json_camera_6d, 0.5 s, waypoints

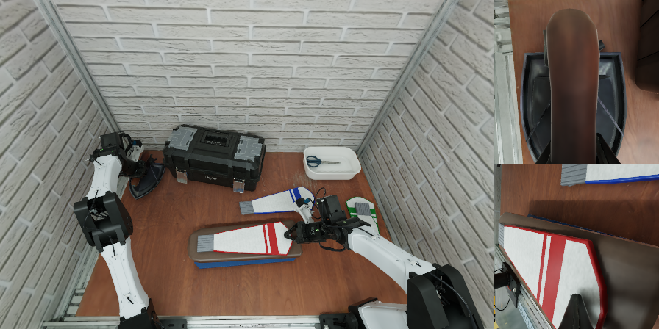R 142 246 793, -72 31 62, 69 24 69, 0. L -446 32 960, 3 22 97, 100 8 -5, 27. Camera 864, 2 -63 -78
{"right": {"position": [0.142, 0.246, 0.793], "rotation": [-0.066, -0.922, 0.381, 0.686, 0.236, 0.689], "gripper": 0.000}, "left": {"position": [-0.446, 0.032, 0.960], "rotation": [0.088, -0.971, 0.221, 0.996, 0.078, -0.051], "gripper": 0.027}}

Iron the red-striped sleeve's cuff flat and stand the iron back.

{"right": {"position": [0.145, 0.232, 0.770], "rotation": [-0.085, -0.909, 0.407, 0.714, 0.230, 0.661], "gripper": 0.013}, "left": {"position": [-0.450, 0.051, 0.986], "rotation": [0.065, -0.973, 0.220, 0.998, 0.061, -0.027], "gripper": 0.000}}
